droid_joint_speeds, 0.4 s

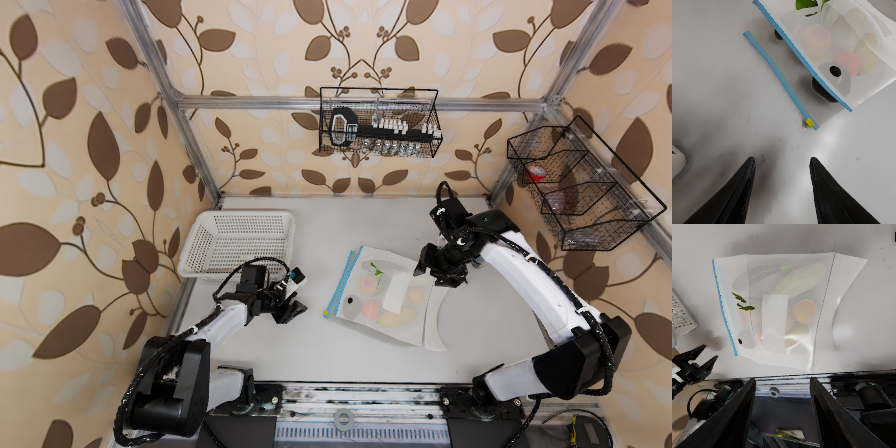R joints 23 85 86 -80 -10 44, 249 -166 219, 9 24 -97, -34 -91 -25, 55. L joints -6 71 26 -16 34 36, 245 181 70, 34 -61 -71, -81 -57 11, 55. Camera -123 62 889, 63 1 -78, 1 -100 0

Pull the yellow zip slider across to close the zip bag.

[0.00, -0.01, -0.01, 0.00, 0.00, 0.00, 0.40, 0.00, 0.00, 0.00, 0.00, 0.00, 0.00, 0.40]
